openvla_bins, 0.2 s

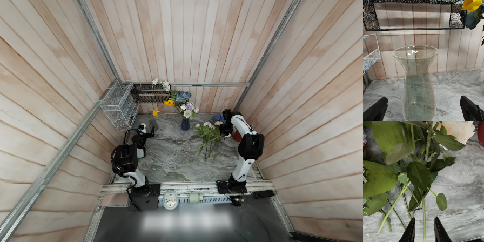R 355 116 908, 0 64 77, 90 34 -28, 23. L -281 49 894, 16 -77 62, 99 14 -9, 93. Camera 897, 1 -64 -77

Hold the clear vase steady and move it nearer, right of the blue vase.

128 128 128 128 128 128 65 126 127 129 128 129 127 255
